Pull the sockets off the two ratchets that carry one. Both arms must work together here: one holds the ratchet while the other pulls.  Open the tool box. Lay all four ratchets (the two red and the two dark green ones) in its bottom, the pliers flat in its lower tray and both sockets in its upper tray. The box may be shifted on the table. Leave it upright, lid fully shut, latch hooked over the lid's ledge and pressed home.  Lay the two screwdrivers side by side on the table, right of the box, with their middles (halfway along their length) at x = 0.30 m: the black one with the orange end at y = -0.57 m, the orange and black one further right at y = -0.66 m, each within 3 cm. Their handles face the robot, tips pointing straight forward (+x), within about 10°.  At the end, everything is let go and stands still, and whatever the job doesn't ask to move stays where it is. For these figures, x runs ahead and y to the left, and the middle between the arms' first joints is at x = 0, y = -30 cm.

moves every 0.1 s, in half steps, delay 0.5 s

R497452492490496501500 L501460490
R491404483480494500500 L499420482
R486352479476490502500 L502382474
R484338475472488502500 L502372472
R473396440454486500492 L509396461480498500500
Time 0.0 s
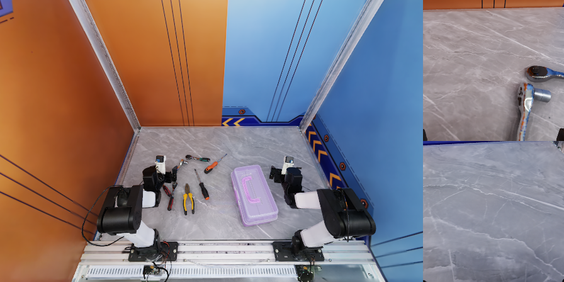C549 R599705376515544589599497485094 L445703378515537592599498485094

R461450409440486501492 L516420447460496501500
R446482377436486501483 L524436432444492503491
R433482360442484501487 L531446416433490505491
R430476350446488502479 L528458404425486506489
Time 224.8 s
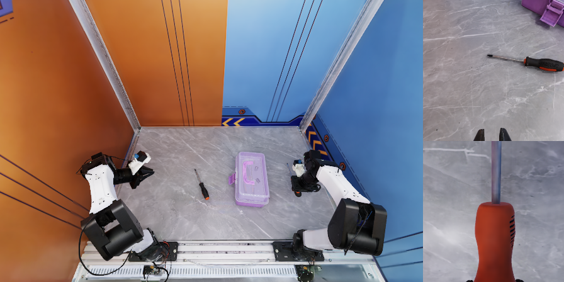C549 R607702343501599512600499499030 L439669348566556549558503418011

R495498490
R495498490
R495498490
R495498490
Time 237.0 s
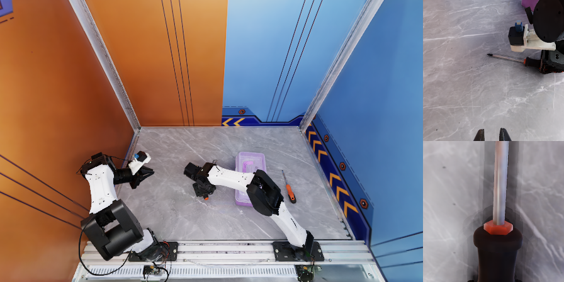C549 R493721347494599514592500539028 L439670348566557549558503418011

R525396492502498500500
R533360495508498505500
R556334497519498512500
R576316498527498516500
R599326496531498517500
R608346503533500517500
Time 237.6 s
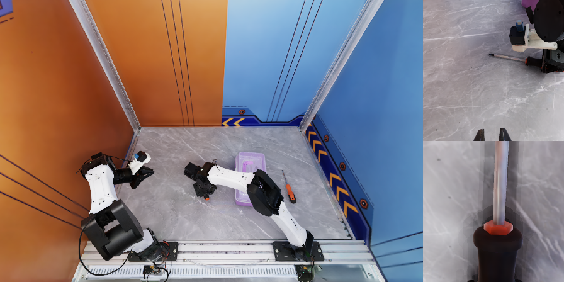C549 R495720346496599512592499540028 L439670348566557549558503418011

R622392504525508510500
R628422504517514507500
R638452503512520505500
R646470500510522505500
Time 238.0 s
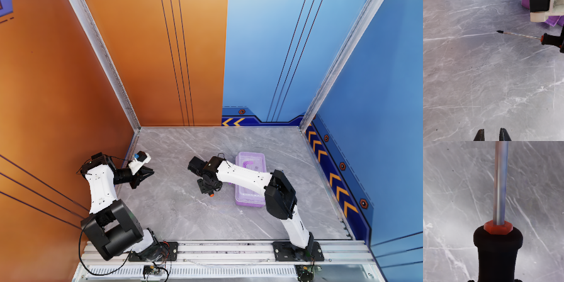C549 R502700344493598518591499541028 L439670348566557549558503418011

R653478494510524503500
R649478494510524505500
R647478496510524505500
R647482494510524505500
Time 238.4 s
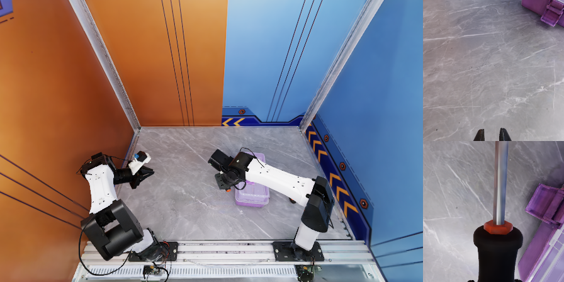C549 R521685343490596528593499536028 L439670348566557549558503418011

R647490488506522502500
R646494484504520502500
R624518486497512510500
R601540490491506517500
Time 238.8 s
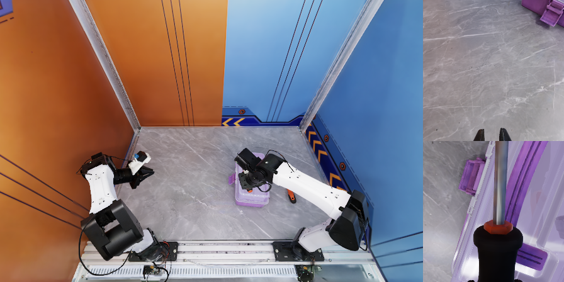C549 R547683342495595530598498521028 L439670348566557549558503418011

R562572497479494530500
R529590508476486544500
R503584516480480547500
R488572519486480543500
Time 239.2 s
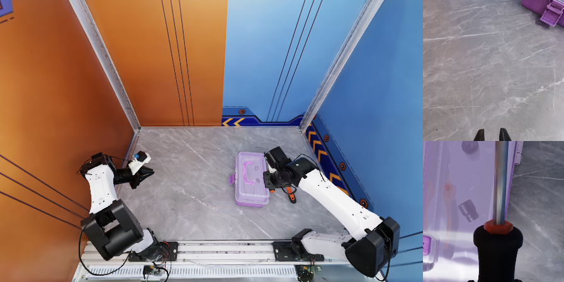C549 R573682341501595532600498503028 L439670348566557549558503418011

R478534518501480532500
R477510514508484523500
R479496508509490515500
R486494505507494511500
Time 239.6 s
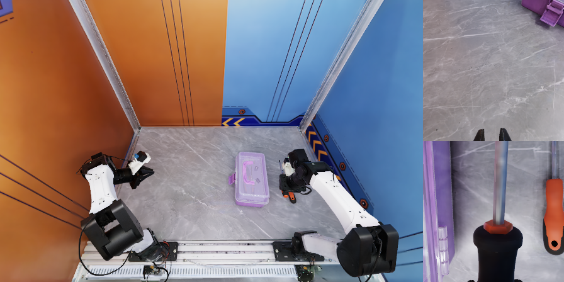C549 R588694339492598517599509493028 L439670348566557549558503418011

R488496501505496510500
R490496501505496508500
R490496499505496508500
R490496499503498508500
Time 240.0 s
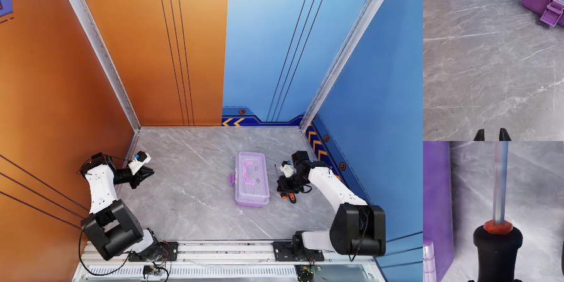C549 R588702341480597511598521499028 L439670348566557549558503418011

R490496499503498508500
R490496499503498508500
R490496499503498508500
R490496499503498508500
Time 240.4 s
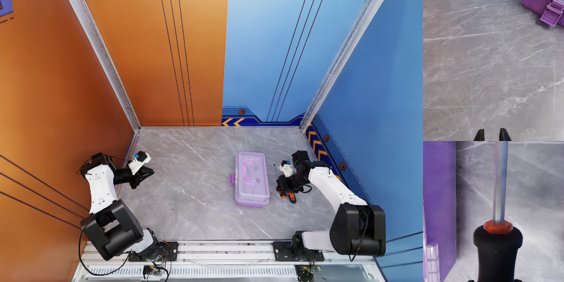C549 R587702341479597512598522500028 L439670348566557549558503418011

R490496499503498508500
R492498499503498508500
R494498500504498506500
R498498498
R498496500
hold
R498496500
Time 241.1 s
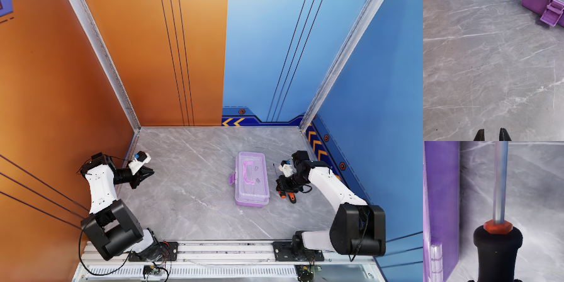C549 R586702341477596512597524501028 L439670348566557549558503418011

hold
hold
hold
hold
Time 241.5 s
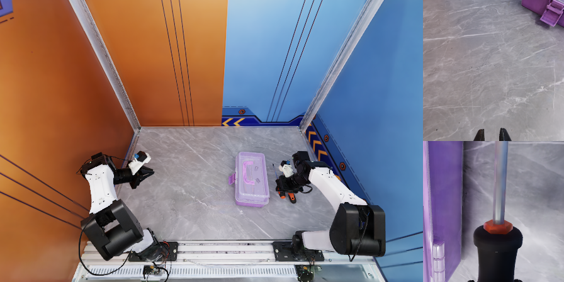C549 R586702341475596512597525501028 L439670348566557549558503418011

hold
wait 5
R500524500
R502546502
R502562502
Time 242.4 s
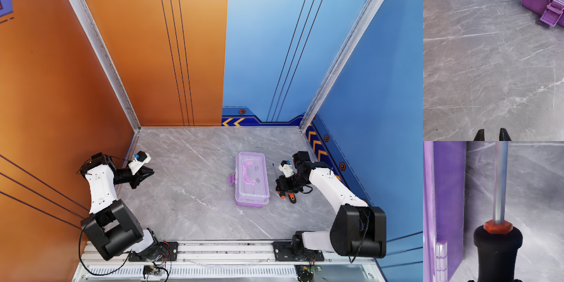C549 R586701341474596513597526502028 L439670348566557549558503418011

R501564508
R501560514
R503554514
R503542514
R503536514
R501530510
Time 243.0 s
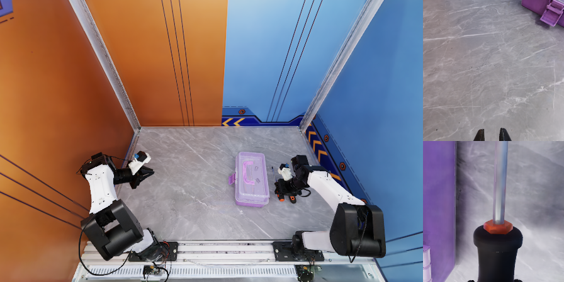C549 R586708340474596512597526502028 L439670348566557549558503418011

R501526508
R502522504
R502520504
R500520502
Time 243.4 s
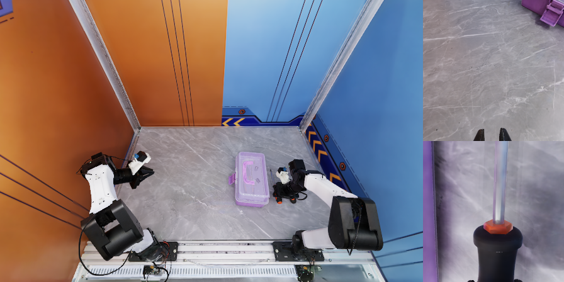C549 R586715340474596513597526502028 L439670348566557549558503418011

R500522500
R500520498
R500520498
R500516498496502500520
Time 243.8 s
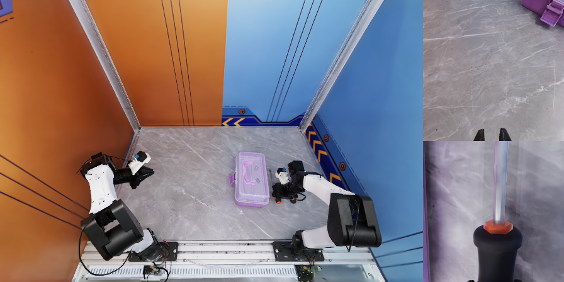C549 R586718341474596514597526502028 L439670348566557549558503418011

R500514498496502500520
R500512498494502500513
R508516497495502494500
R510516497495502494500
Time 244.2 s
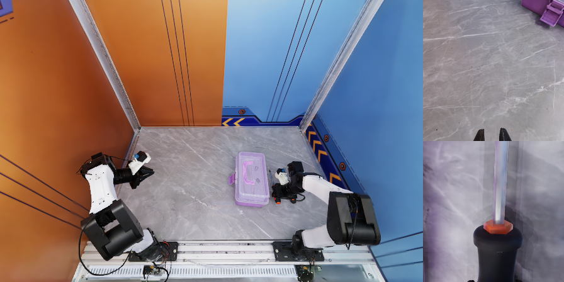C549 R586719342474596515597526502028 L439670348566557549558503418011

R510516497495502494500
R510484497495502494500
R510452497495502494500
R512428497503498484500
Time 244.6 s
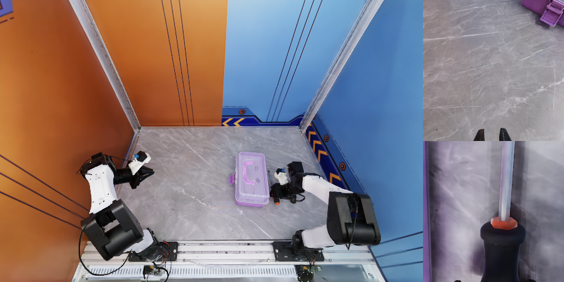C549 R585719342471595515596528503046 L439670348566557549558503418011

R512410505516494477500
R512418501527488468500
R512432499529484460500
R516448505533480465500 L542520499502498496500
R519458512537476469500 L582540499504496494500
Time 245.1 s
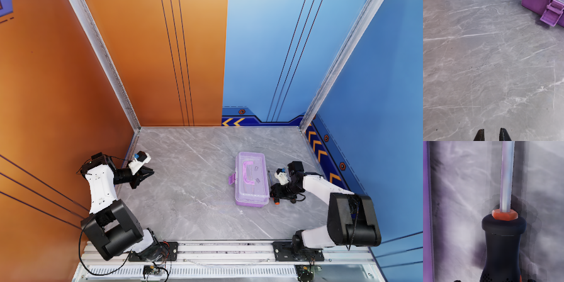C549 R585716341472595514596528503046 L439670348566557549558503418011

R519476514535468487494 L615550497507496491500
R515486517534460499494 L613540511515490491500
R508488523535454511488 L604536528517484491500
R496484526539446517488 L601536538517480491500
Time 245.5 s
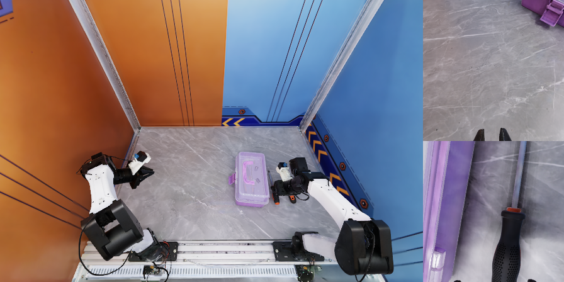C549 R584703342481594529598515514046 L439670348566557549558503419011

R486478529542440521488 L599532546519476489500
R482476529544438524491 L598526554523472490500
R480478528544436526488 L600518558525468486500
R478484524544436528490 L601508562529466484500
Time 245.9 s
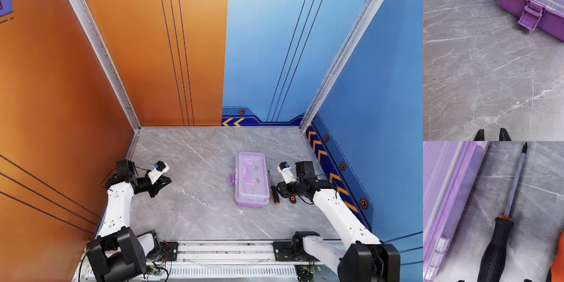C549 R587699342482589541596506527041 L457679343571555545555499416011

R476484520544436528489 L603502565532466480495
R474478518546436528493 L607496565534466479495
R474474520548438528493 L611490563536466475493
R478468522550440530494 L615478563541466469500
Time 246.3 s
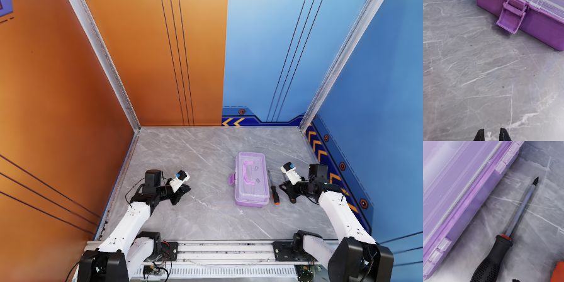C549 R589697346461577550585509552022 L480694339573553543553496416011

R470474526538456523495 L611470561541468467500
R460482529527472518500 L608466559537470467500
R445492530515484511500 L597446562535474465500
R439506535507492509500 L584442557533478465500
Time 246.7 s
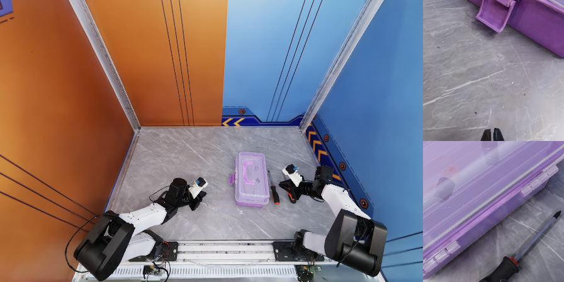C549 R587698348440564548569510572009 L496707339571555545556496417003

R458514525499498510504 L548444546526482472500
R481510516495504510500 L529442538522484476500
R497502514495506508500 L517444534518486479500
R498504506493504507500 L516446529516490481500
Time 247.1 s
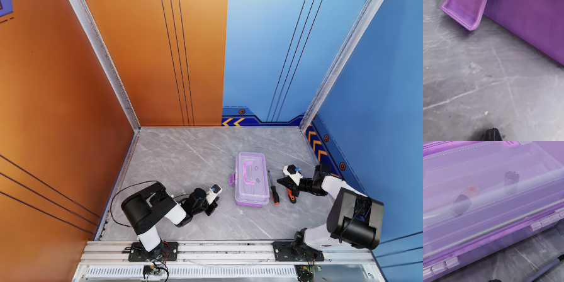C549 R583696352423548543548499588000 L514720339567553552561501420000

R496506500491502507500 L518450526516492481500
R496506498491502507500 L518450524516492481500
R496506496489500507500 L518452524515492483500
R494506496489500507500 L516454523513494483500
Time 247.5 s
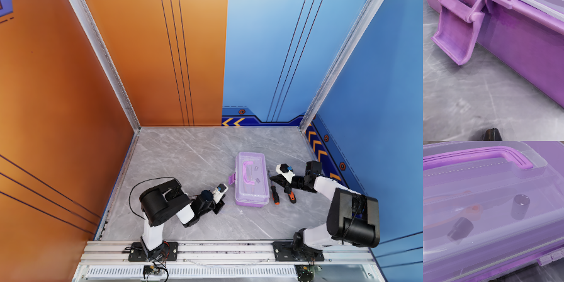C549 R577697356421545542545495589000 L521719342568546558564502423000

R494506496489500507500 L516454523513494483500
R496506496491500507500 L516454523513494483500
R496506496491500507500 L516454523513494483500
R494506496491500507500 L516454523513494483500
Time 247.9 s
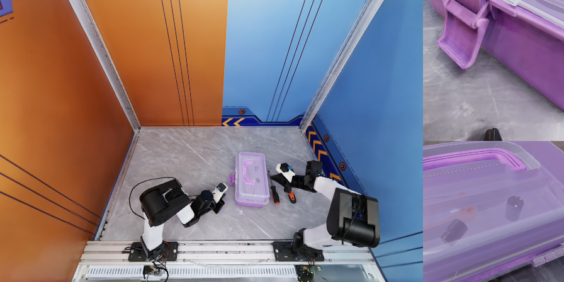C549 R577696356422545543546494589000 L521718343567544559565502424000

R494506496491500507500 L516454523513494483500
R496506496491500507500 L516454523513494483500
R494506496491500507500 L516454523513494483500
R494506496489500507500 L514458519513494485500
R494506496491500507500 L509468515511496489500
R496506496491500507500 L503480510507496493500
R496506496491500507500 L504488506504498496500
R494506496489500507500 L504490504
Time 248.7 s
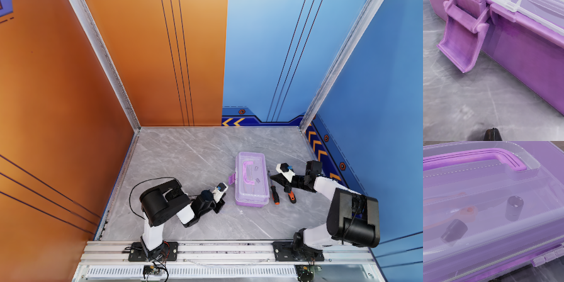C549 R577696356422545543546495589000 L522717343568543560566502424000

R494506496491500507500 L502490504
R494506496491500507500 L502492504
R496506496489500507500 L502492504
R494506496491500507500 L502492504
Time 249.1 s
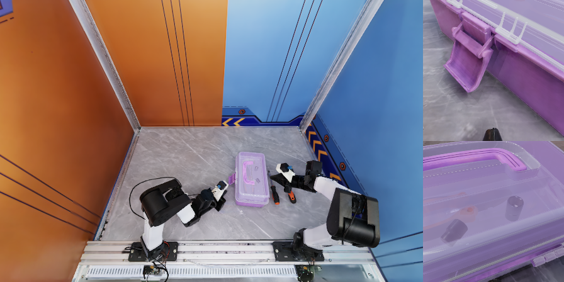C549 R577696356422545543546495589000 L523714345569538562567501426000

R494506496491500507500 L502492504
R494506496491500507500 L525508508502498496500
R496506496491500507500 L549526512502496496500
R496506496491500507500 L559530519
R496508496491500507500 L552518522
R496508496492500505500 L533496535504496494500
R496508496492500505500 L521494540504496496500
R496506496492500505500 L509496543
R496508496492500505500 L502502546
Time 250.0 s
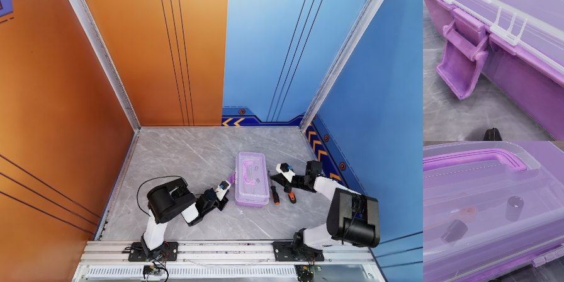C549 R577696356422545543546495589000 L526716347568538563567502426000

R496508496492500505500 L496502544
R496506496492500505500 L495504536498504506500
R496506496492500505500 L486494527497504508500
R496508496492500505500 L475478530500500506500
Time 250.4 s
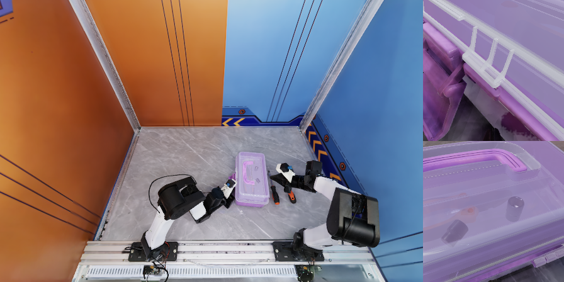C549 R577696356421545543545495589000 L534718351569535564568501427000

R496506496492500505500 L468458529
R496506496492500505500 L468436527506498500500
R496506496492500505500 L468422523508496501500
R496508496492500505500 L471424516508496501500
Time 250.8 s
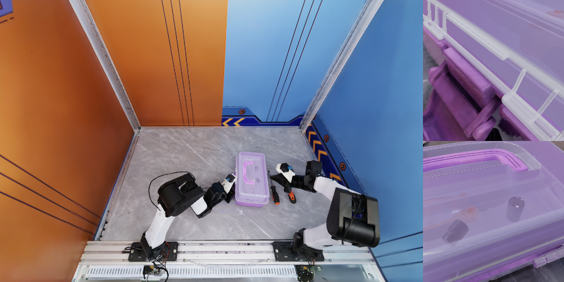C549 R577696356421545543545495589000 L535717357569535563568499426000

R496506496492500505500 L479432506506498502500
R496506496492502505500 L488446497502500506500
R496504498492502505500 L499456492499502508500
R496504498494500505500 L509456493499502508500
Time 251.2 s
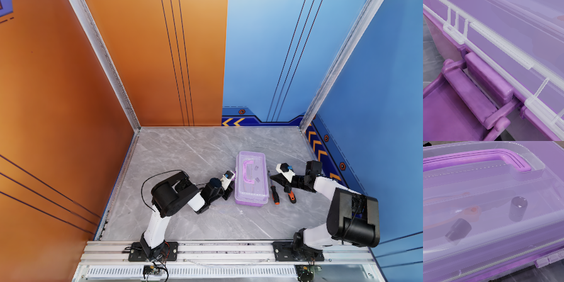C549 R577696356421545543545495589000 L532714360569537562567499426000

R496504498494500504500 L519456493502502506500
R498504498496500504500 L523458492
R498504498496500504500 L525468490
R498504498496500504500 L521476492
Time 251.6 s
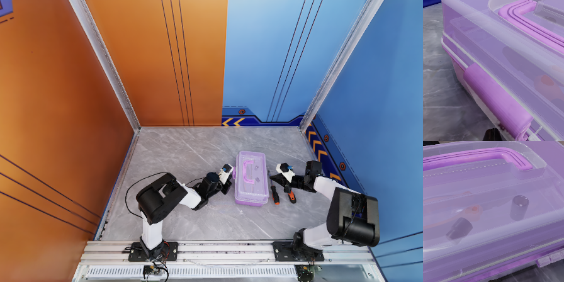C549 R577697356421545542546496589000 L530702361569534565569499427000

R496504498496500504500 L517478493
R496504498496500504500 L515478491
R498504498 L498476494502520496500
R498504498 L484474501504536494500
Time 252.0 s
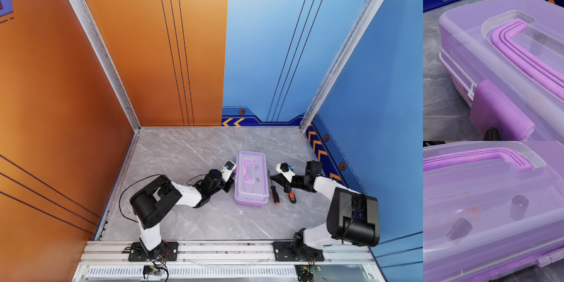C549 R577697356421545542546497589000 L532697362568535565569500428000

R498504498 L476470498506554495500
R498504498 L470470496508558495500
R498504498 L484472481508550497500
R498504498 L499476466508550499500
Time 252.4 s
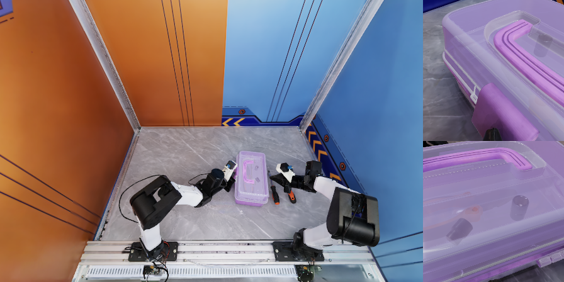C549 R577697356421544542546497589000 L533697362565537566571502429000

R498504498 L505478464506548498500
R498504498 L502478470506548498500
L497474482506544498500
L497474482506544498500
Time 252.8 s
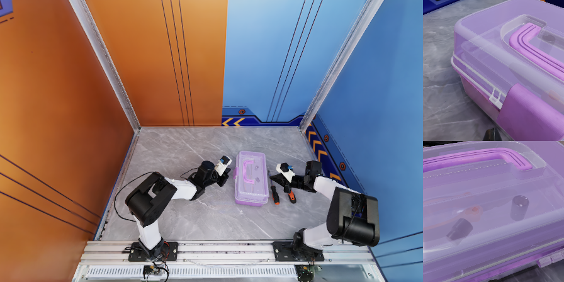C549 R577697356421544542546497589000 L527695367576535555559500419000

L498484478502544500500
L496492476500544502500
L494498475498544504500
L492502473498552504500
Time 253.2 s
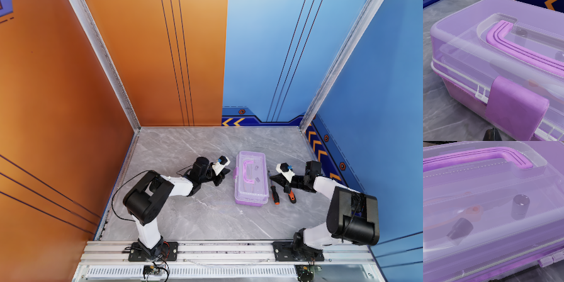C549 R577697356421544542546498589000 L527694364585534540542500409000

L488502471496558504500
L486504469496556504500
L485506463494552504500
L487512457490538501500
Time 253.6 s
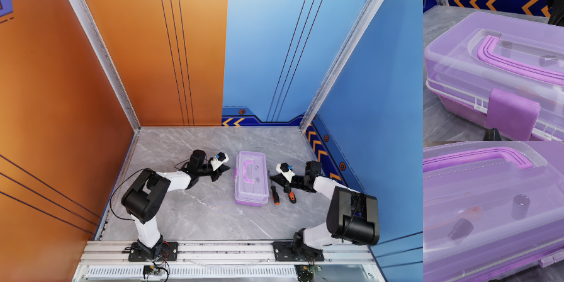C549 R576697356421544542546499589000 L526690365591531526527503404000

L489514457488526501500
L491512463488518499500
L492506471490512499500
L494504477492510497500
